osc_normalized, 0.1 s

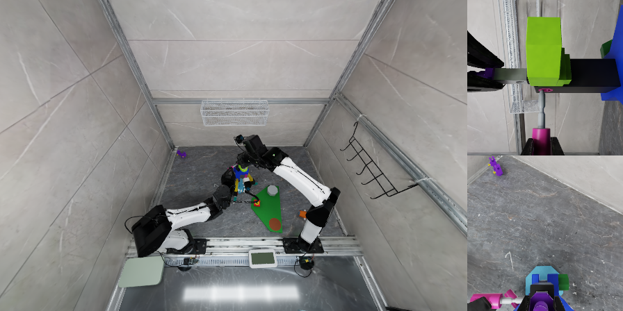R 357 24 325, 59 42 -69, 58 -82 -1, 19. L 314 75 273, 99 -16 1, 1 2 -100, 13. Camera -122 65 910, 65 -1 -76, -1 -100 0

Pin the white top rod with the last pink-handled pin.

[0.000, 0.000, 0.000, 0.000, 0.000, 0.000, 1.00, 0.003, -0.003, 0.000, -0.006, -0.004, -0.011, 1.00]
